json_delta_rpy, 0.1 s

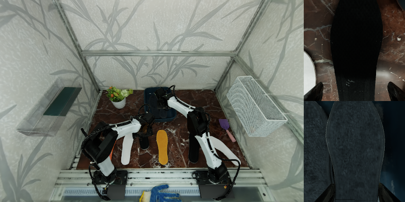R 506 -39 57, 48 -5 -88, -4 -100 4, 61. L 263 122 43, 21 3 -98, 17 -99 1, 90. Camera -119 57 878, 64 0 -77, 0 -100 0

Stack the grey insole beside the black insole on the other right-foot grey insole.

{"right": {"position": {"x": -0.3, "y": 0.9, "z": -3.7}, "rotation": {"roll": 0.3, "pitch": -0.1, "yaw": 0.0}, "grip": 0.48}, "left": {"grip": 0.97}}
